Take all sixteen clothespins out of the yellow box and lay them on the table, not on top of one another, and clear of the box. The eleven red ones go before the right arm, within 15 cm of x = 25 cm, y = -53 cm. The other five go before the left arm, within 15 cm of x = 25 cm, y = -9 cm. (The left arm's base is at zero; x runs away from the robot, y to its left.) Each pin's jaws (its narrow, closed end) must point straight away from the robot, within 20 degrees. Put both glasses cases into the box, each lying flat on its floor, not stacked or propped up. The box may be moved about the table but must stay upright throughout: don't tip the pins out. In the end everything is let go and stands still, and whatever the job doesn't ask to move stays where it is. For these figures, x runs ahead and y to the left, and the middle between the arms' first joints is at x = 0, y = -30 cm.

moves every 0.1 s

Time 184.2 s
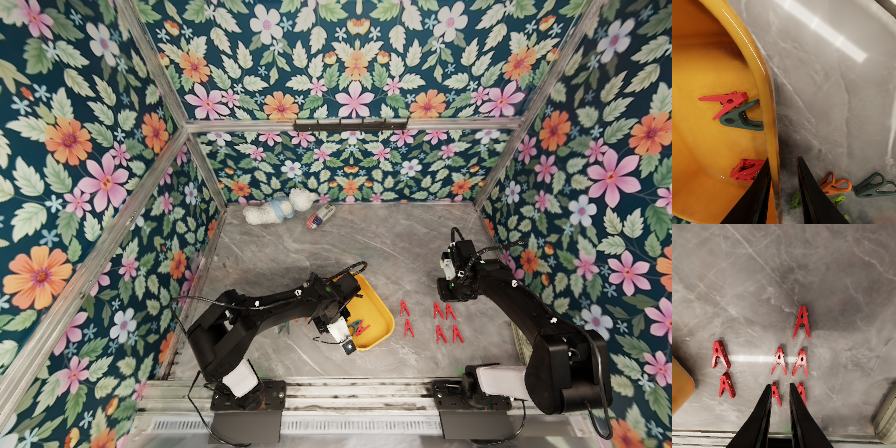C550 R583703343499598519600500505018 L496714324509599505413510452025

R476500492501476497500 L502457501
R475500490502473496500 L500457502500493498500
R474500488502472496500 L495465501499486498500
R475501487502471496500 L489480499497479499500
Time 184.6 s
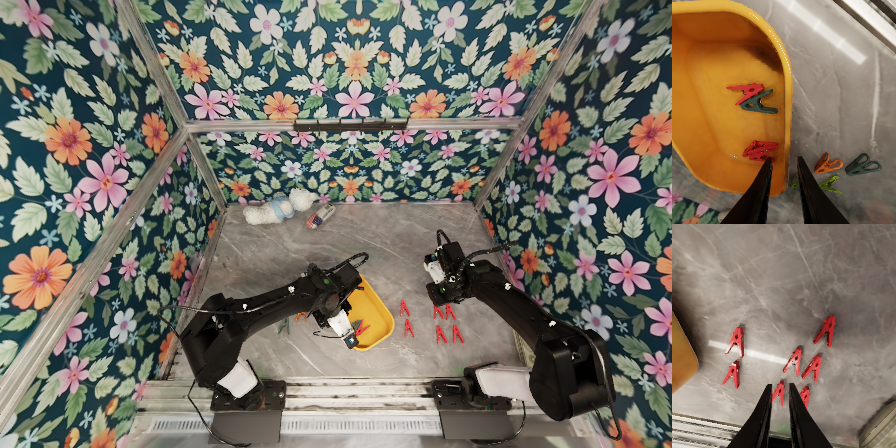C550 R575703342496598520595498531018 L496704325510599506416511447025

R476501488502471496500 L487488499496473499500
R477502488503471496500 L489490501497470498500
R476502488503471497500 L490491502497469497500
R476502488504471497500 L490492502497468497500
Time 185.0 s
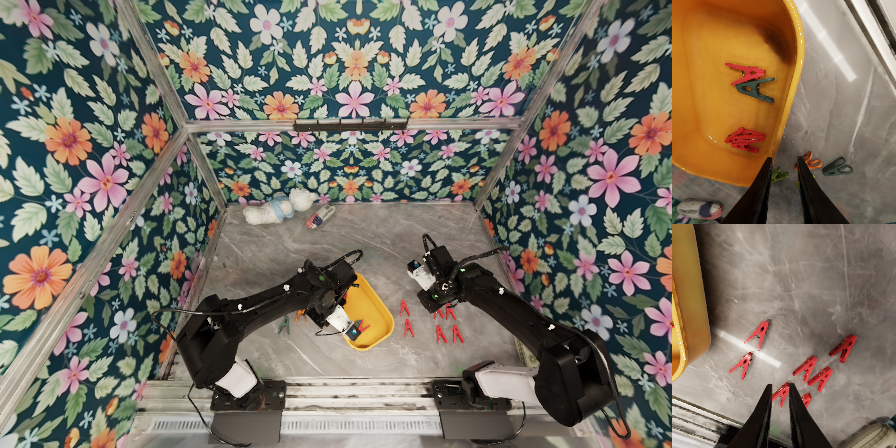C550 R567702339493598520582494557018 L492703326508600505432509427025

R475501489504471497500 L489494501497468497500
R475501489504471498500 L489494499497468497500
R475501489504471498500 L489494499497468497500
R475502489504471499500 L489494500498468496500
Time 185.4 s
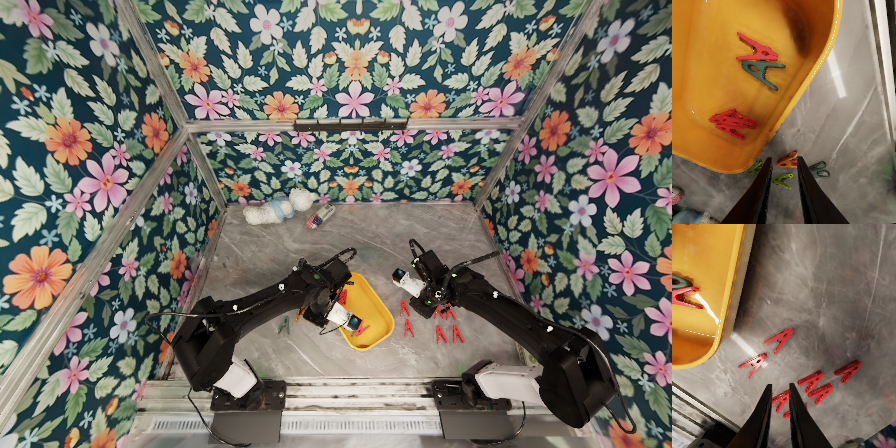C550 R559702336489597521562490578018 L489703327508600504456507411025

R474502489504471499500 L489495501498468496500
R473502489504470500500 L490495501498468496500
R473502488504470500500 L491494502498468496500
R472503488503470500500 L491495502499468495500
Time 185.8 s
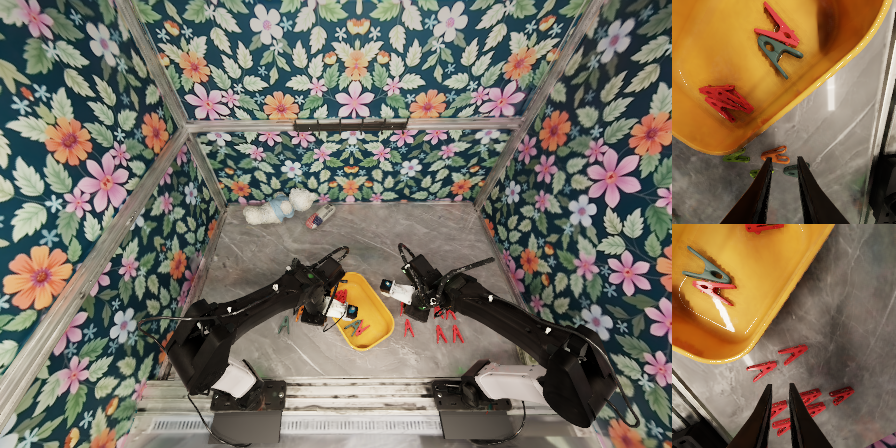C550 R552702334485597521540487591018 L486703327508600504480506402025

R472503488503470500500 L491495501499467495500
R471503489503470500500 L491495502500467495500
R470501490504470501500 L493494504500468494500
R469499491504470502500 L493494505501468494500
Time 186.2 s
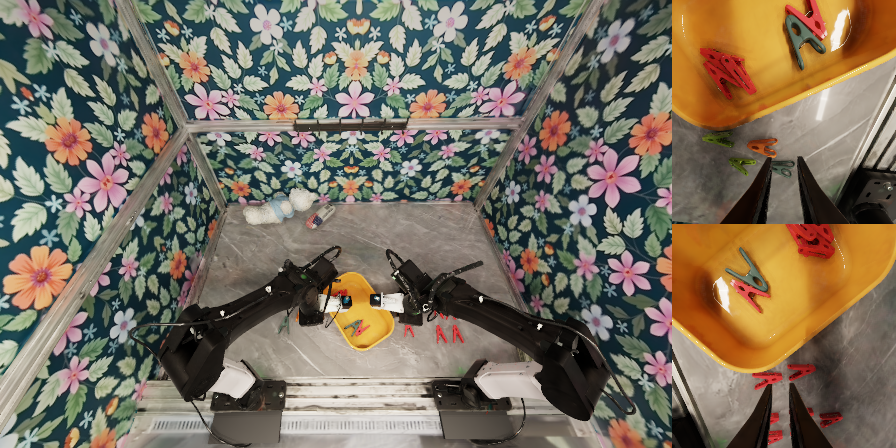C550 R543703330480596517509484598018 L481704327508600505513503401025

R468497492504470503500 L493494505501468494500
R468497492504470504500 L493494505502468494500
R468497491504469504500 L493495506502467494500
R468498489503469504500 L492495506502467494500
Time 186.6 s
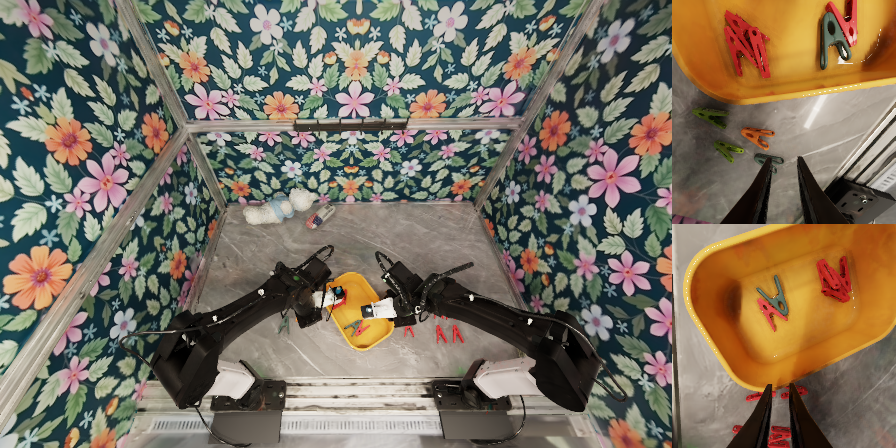C550 R535703329474596514481481596018 L478704327509599506541502409025

R467498489503469504500 L492495507503467494500
R467500488502469504500 L492494507503468494500
R468502488502469503500 L492494507504468495500
R477510489499476500500 L493494508504471495500
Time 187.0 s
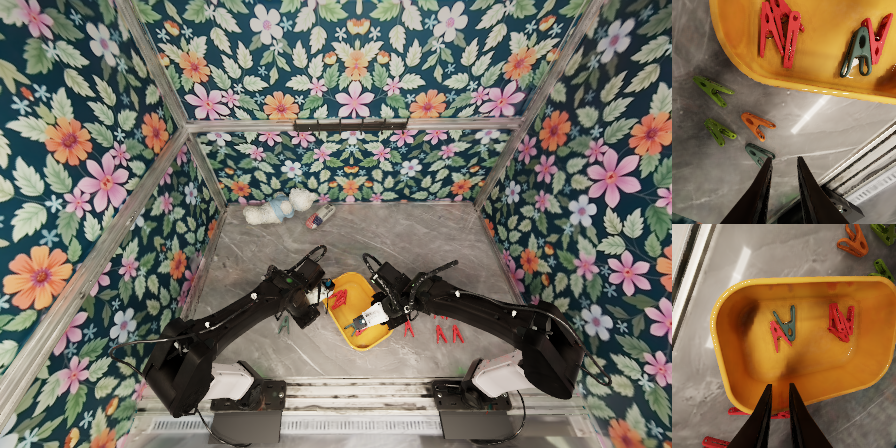C550 R527703327470595508458479588018 L475704327510599509563500422025

R485516491496484498500 L494494508504474496500
R491518493495490497500 L494494508504478497500
R493516493495493498500 L495494508505482497500
R494510494496495499500 L496495507505486498500
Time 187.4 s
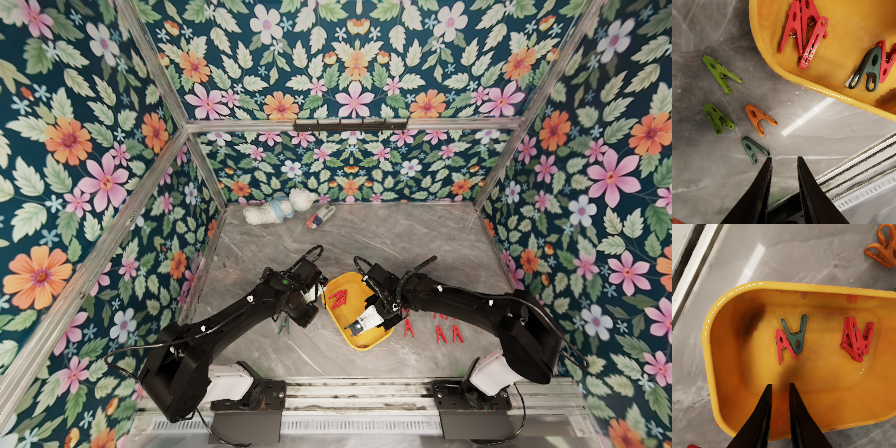C550 R524709326473596501446484583018 L474704327511599511577498436025

R494507494497496500500 L496495507505488499500
R495507494497497499500 L497494508505489499500
R496509494496498499500 L497494508505490499500
R497510494496498498500 L496494507505490499500
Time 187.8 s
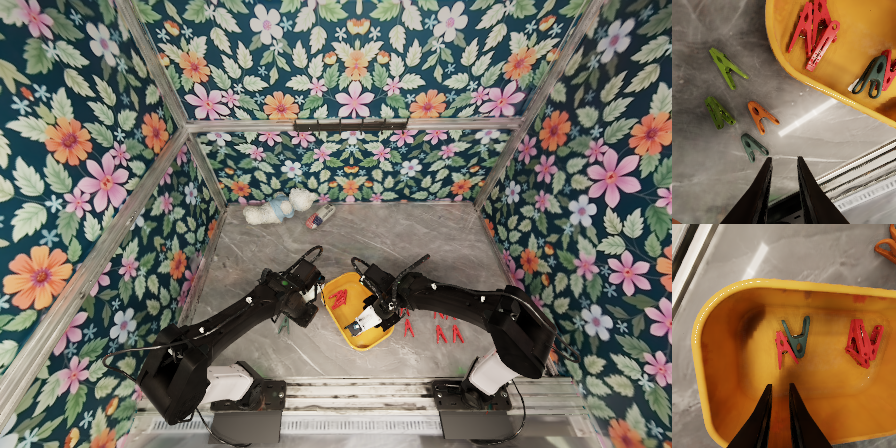C550 R523712326475597499445487582018 L474704327511599512582498442025

R497510494496498498500 L496494507505490499500
R497507494497498499500 L496495507505491499500
R497504494497498500500 L497495507504493499500
R497501494 L497495507504494499500
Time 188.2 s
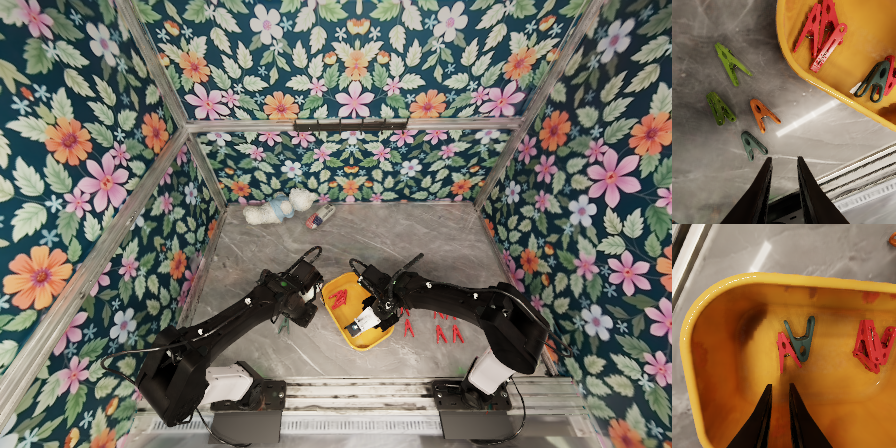C550 R523714326477597497445490583018 L473704327510599513585498447025

R497501494 L498494507504496499500
R497501494 L498494507504496499500
R498502494 L499495506504497500500
R498501494 L499496505503498500500
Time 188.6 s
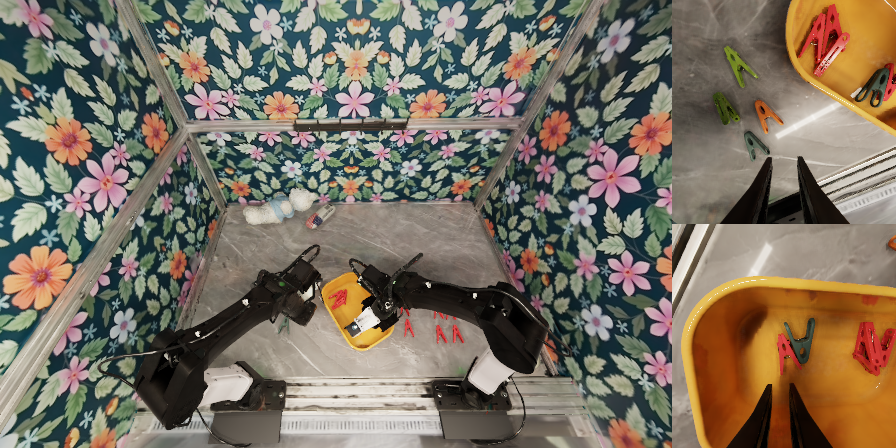C550 R523714325476597496444490582018 L472703328510598516587499450025

R499501495 L500498503
R499500496 L501499502
R500501498
hold
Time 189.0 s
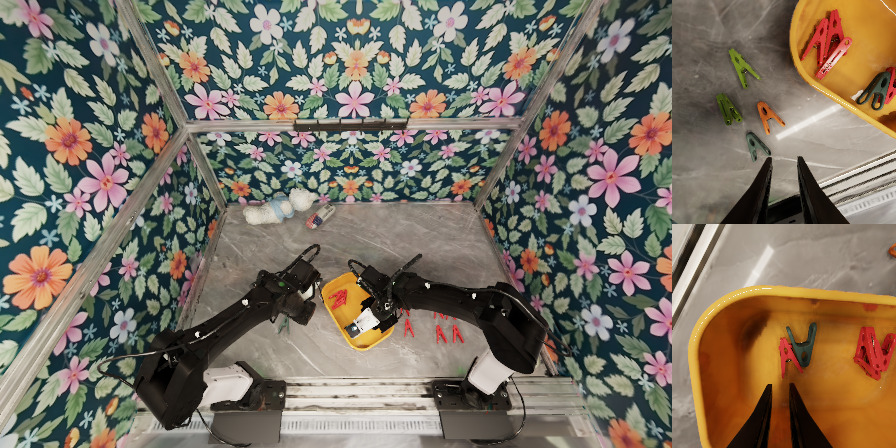C550 R522714325476597495443491582018 L472703329510598517587500451025

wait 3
R501506502499499498500
R500512505498498497500
R500520505496498495500
R500523505496499494500
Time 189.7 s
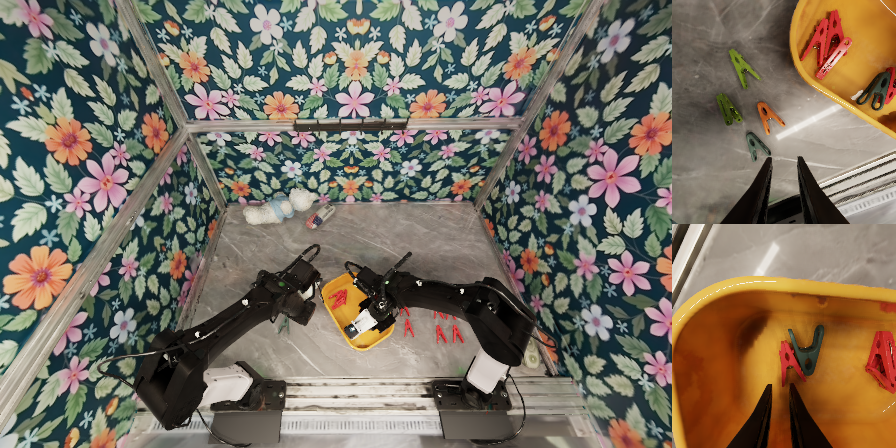C550 R522719325480598491441496581018 L472703329510598517587500451025

R501520504496500495500
R501516504497500496500
R501508504
R501502504
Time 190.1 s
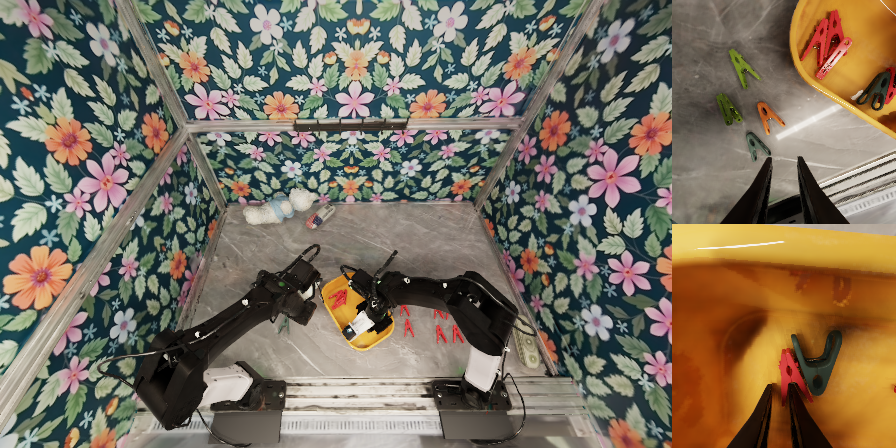C550 R522724325485598487440502580018 L472703329510598517587500451025

R501500504
R502500504
R502500504500501500483
R502501503500501500483
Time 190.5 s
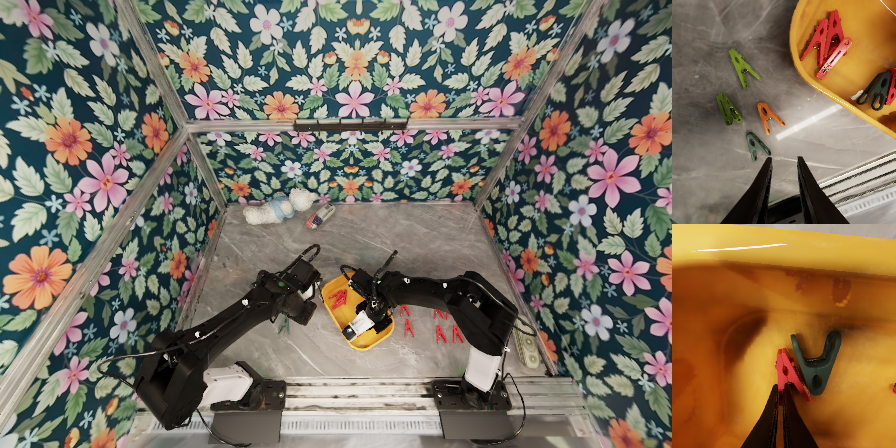C550 R522724325485598487440501580004 L472703329510598517587500451025

R501500503
R501500502
R501493502502501501500
R500486501504501503500
R500473501507500507497
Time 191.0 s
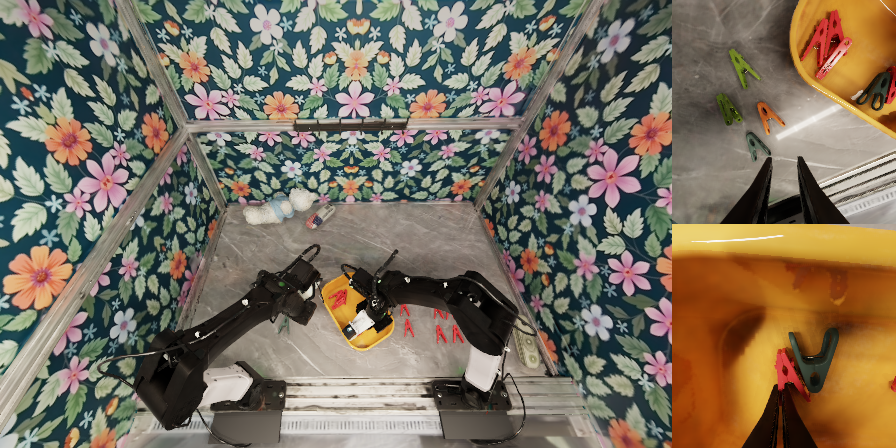C550 R522723325484598488441500580004 L472703329510598517587500451025

R500461501509500510497
R500454501511500512497
R501454500511500512497
R503464498509500509497
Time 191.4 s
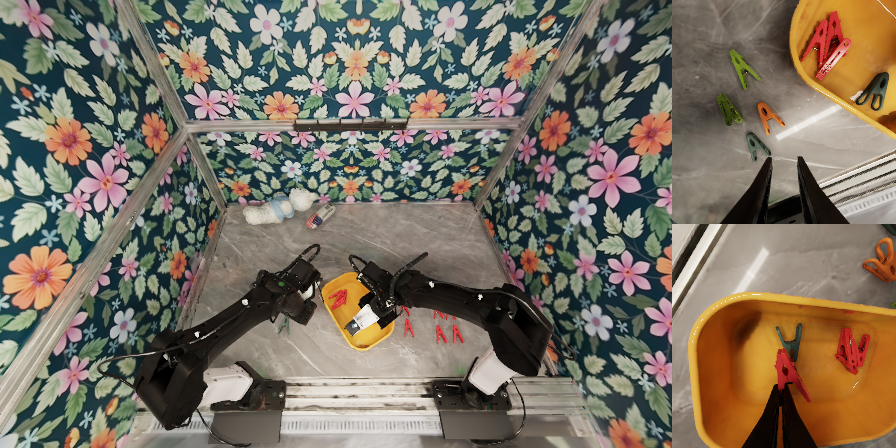C550 R520709327471596499442483579004 L472703329510598517587500451025

R504472497507500507497
R504485496504500504497
R505494496
R504499496
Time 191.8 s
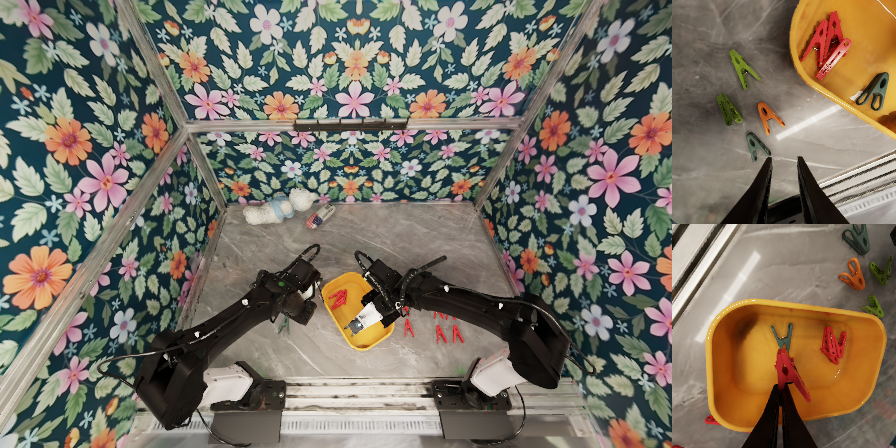C550 R521703327466594503443477579004 L472703329510598517587500451025

R504499496
R503499497
R503499497
R502498498
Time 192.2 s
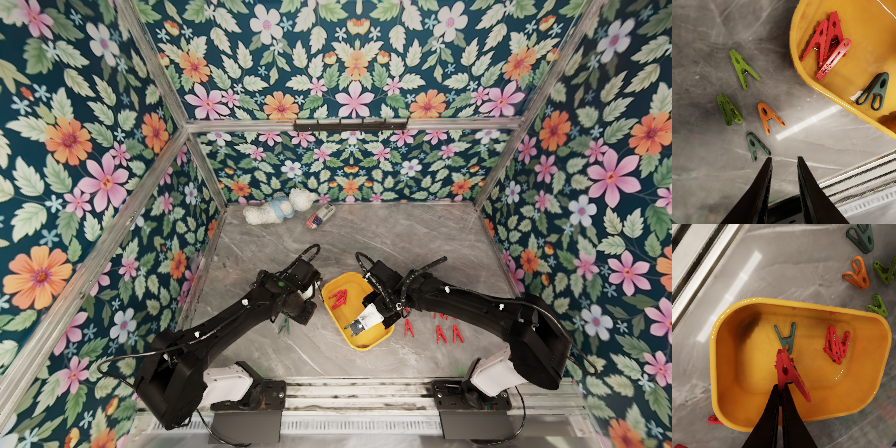C550 R521704326467594503443477579004 L472703329510598517587500451025

R501497499
hold
hold
hold
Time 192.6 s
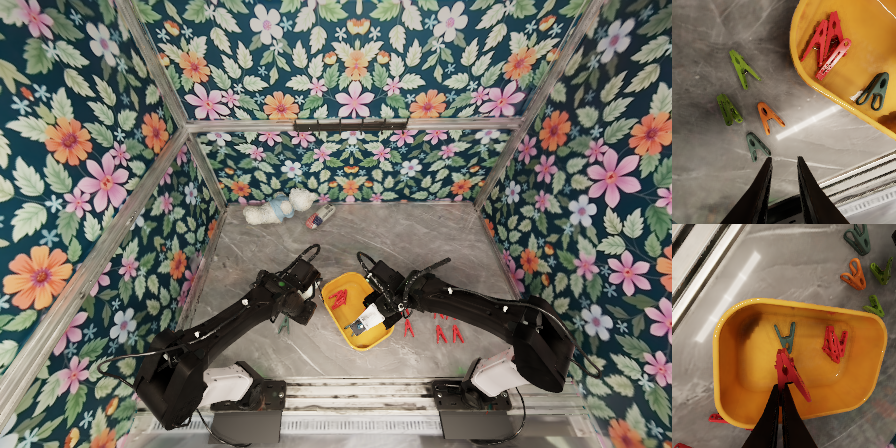C550 R522703326466594503443476579004 L472703329510598517587500451025

hold
R504500503499506499497
R508499506499511499497
R514498509498519499497
R519498512497525499497
R522498513496528499497
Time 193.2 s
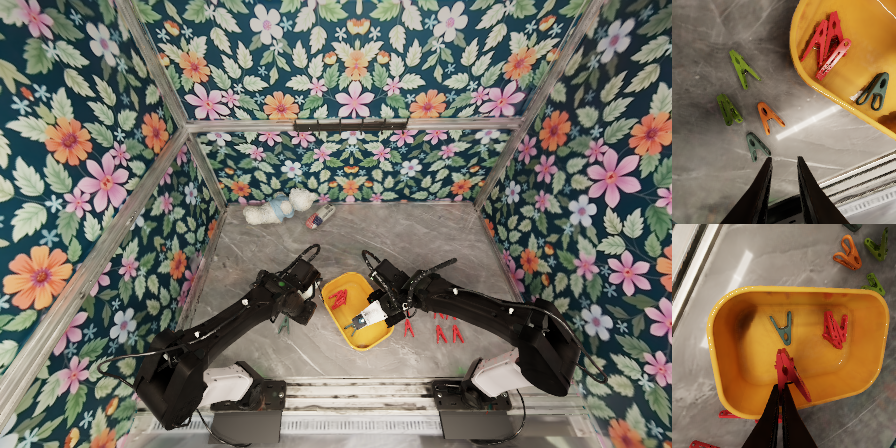C550 R525702328467594507456478587004 L472703329510598517587500451025

R523500513496530499497
R523501512496530499497
R523501512495530499497
R522501513496531500497
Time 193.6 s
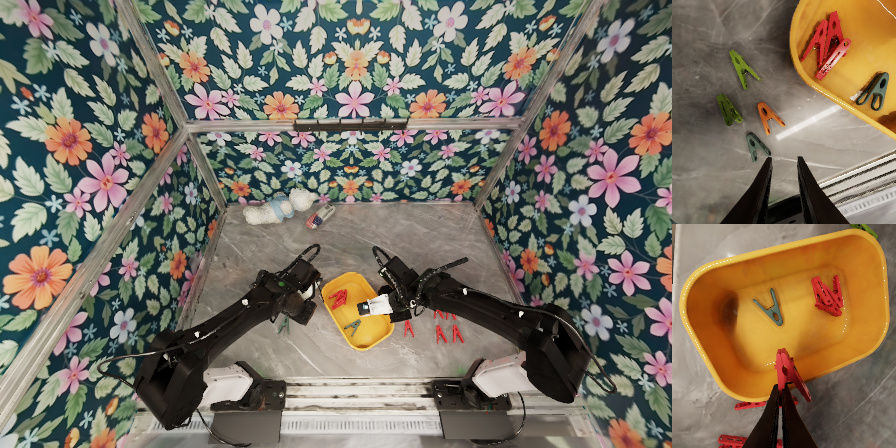C550 R532703332471595513482481597004 L472703329510598517587500451025

R522501513496531500497
R523501512496531500497
R522500513496531501497
R523500513496531501497 L508500500501502499514
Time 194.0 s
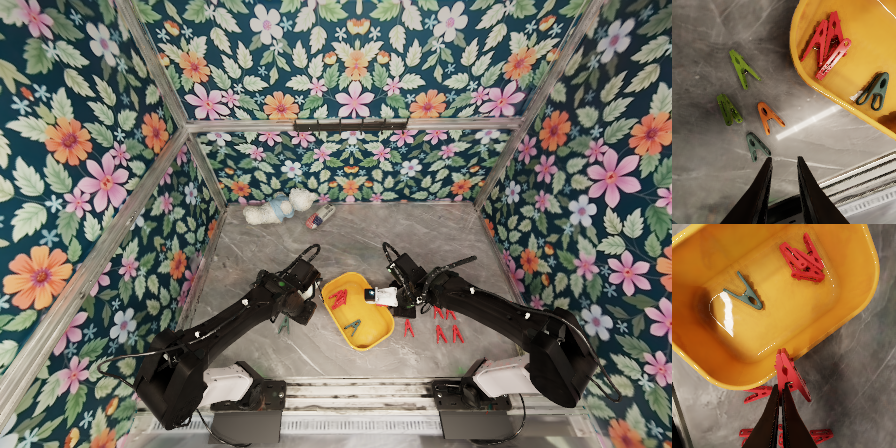C550 R539703336475595517511485598004 L472703329510598517587500451028

R523501512496531501497 L517500499502504498514
R521501511496529501497 L531499499504507496507
R519501510497527501497 L541499499505508495500
R516501509497523501497 L540498501506506494500
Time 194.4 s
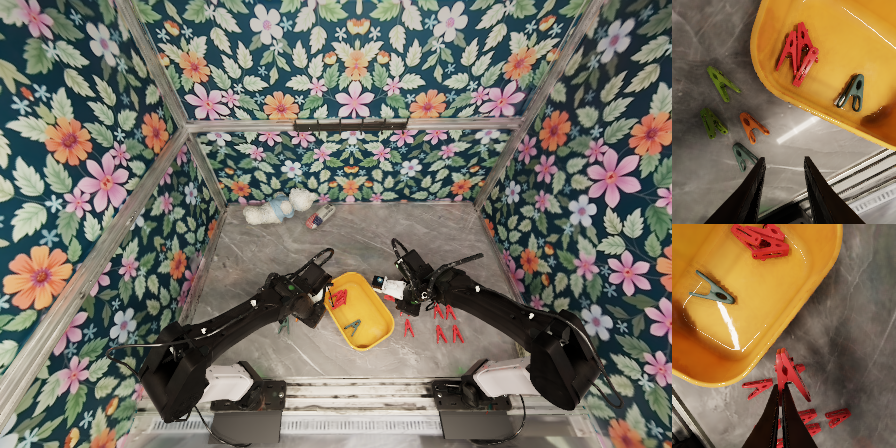C550 R546703339479596520537489592004 L482703328514597518582499442038

R515501508498521501497 L541498503506506494500
R514502508498520502497 L542497504507506493500
R514503508498520502497 L546497504507507493500
R511502507499516501497 L535497504506504494500
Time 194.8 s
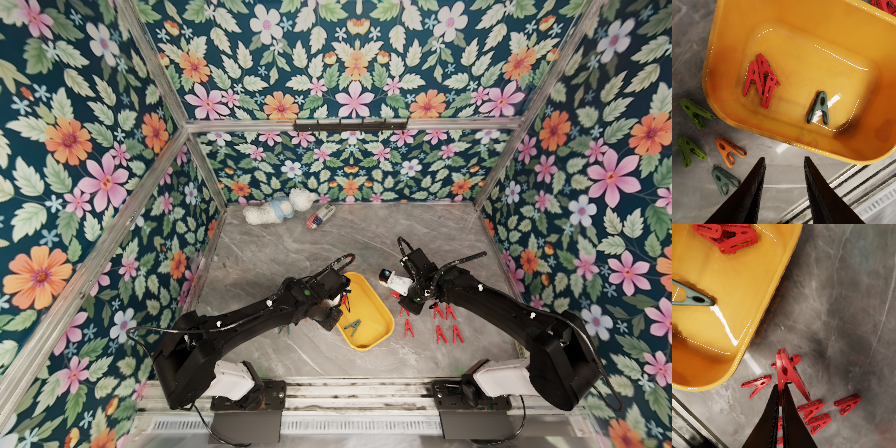C550 R550704341482596521554492584004 L495703327522595521575497434038

R510501508500516501497 L536498504506504494500
R510502509500516502497 L539498504506505493500
R513503511500519502497 L546499503506507493500
R510502510501515502497 L536498503505505494500
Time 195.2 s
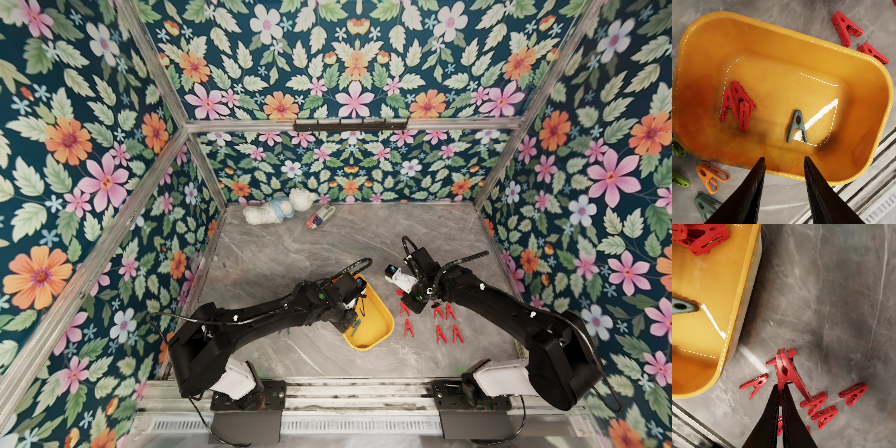C550 R553705342484596522564493576004 L505704327527594522571496429038

R511503512501519502497 L526511504502503498500
R514504513501523503497 L518525503499501503500
R518505516501527503497 L512532502497501506500
R520506517500529503497 L507531501496500507500
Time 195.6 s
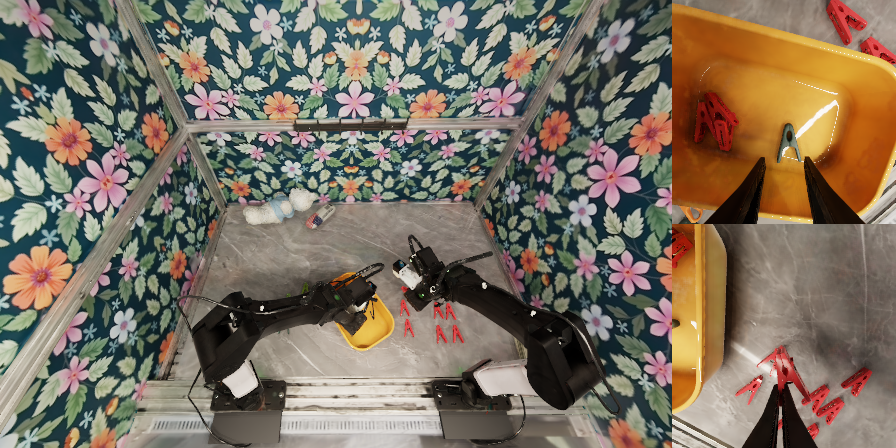C550 R558707344487596524580496560004 L511712327525595518568497427038

R520506517501530504497 L504516501499499504500
R520508517500530504497 L504504502
R520510516500531503497 L503499502
R520509517500531503497 L502499501
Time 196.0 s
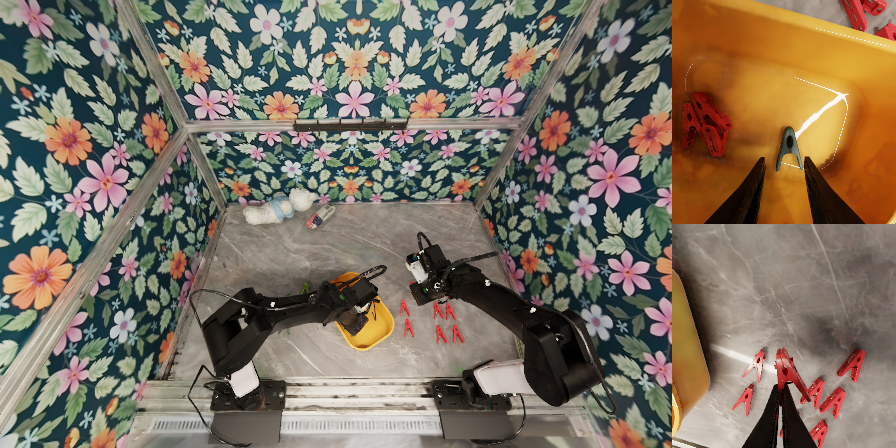C550 R565708348491596527594499534004 L512714327522596517568497427038

R520509516501531503497
R522509516501531503497
R522510516502531503497
R522510517502531503497
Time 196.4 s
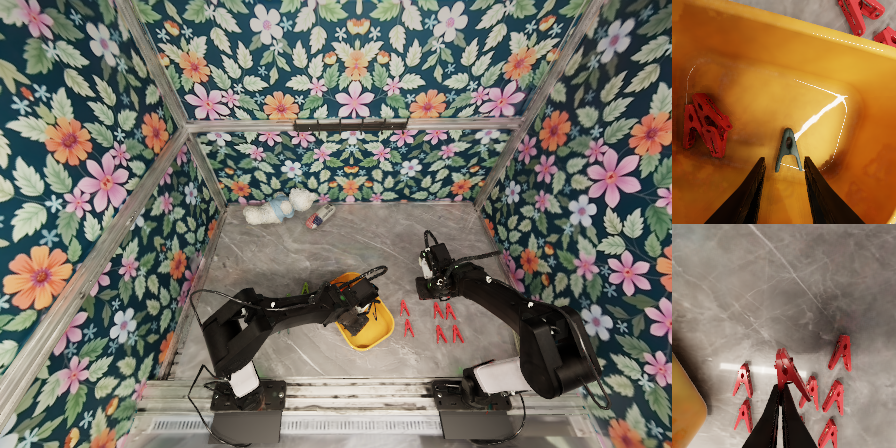C550 R571710351496596529600503506004 L512714328522596518568498427038

R522512517501531503497
R522514517501531502497
R517523514497524500497
R511530512493517498497
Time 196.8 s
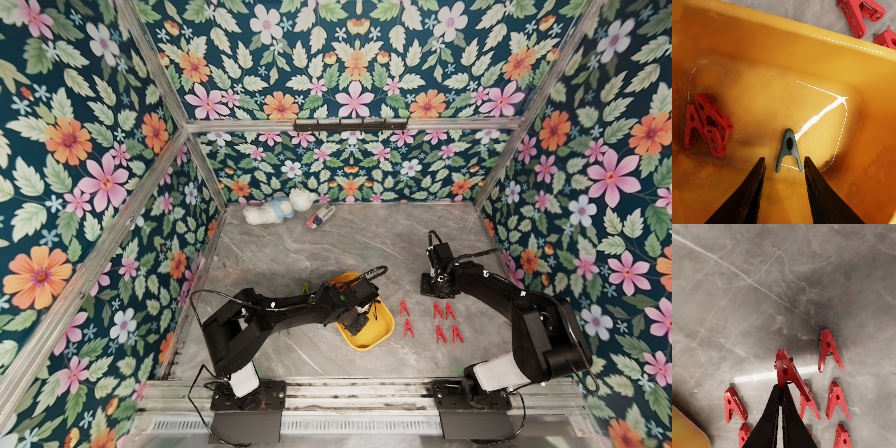C550 R577716353501597525598504480004 L512714328522596519569498427038

R507529510492510497497
R504521511495506497497
R503508513500504498497
R503501513502503498497
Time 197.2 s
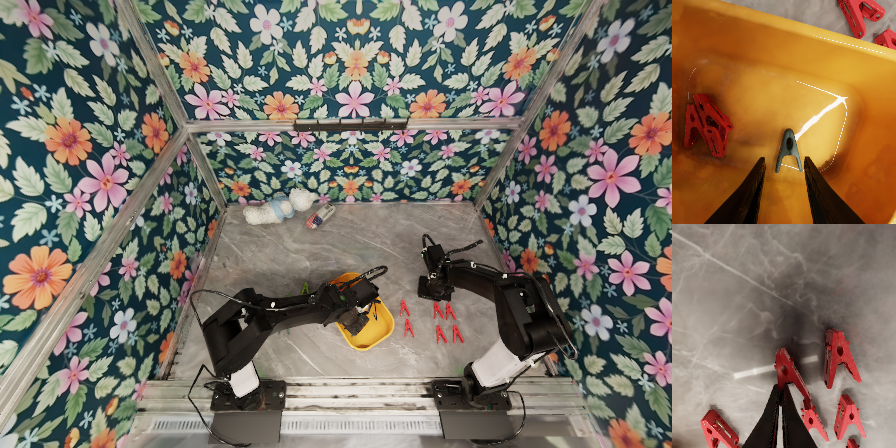C550 R577724353504599517597501475004 L512714328522596519569498427038

R503499511502503498514
R503499511502503498514
R503500509502503498511
R503500509501502498500
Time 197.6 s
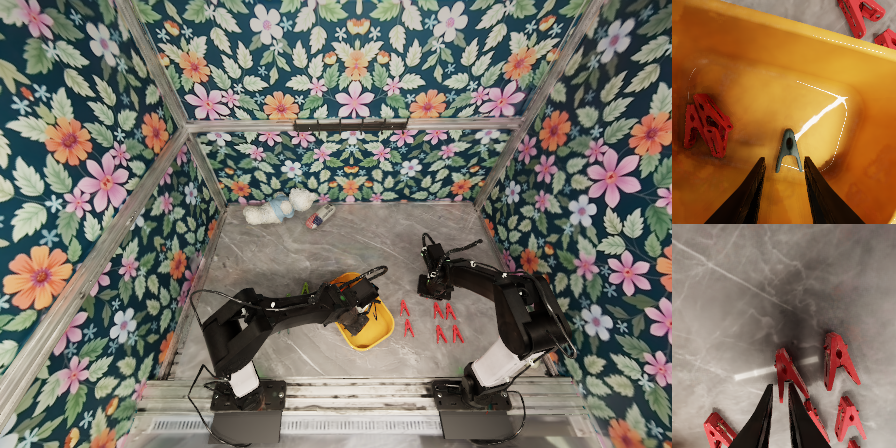C550 R577723354504598517597500474016 L512714328522596519569498427038

R503493507504502499500
R502485506507501500500
R501473500508501501500
R500462495509500502500
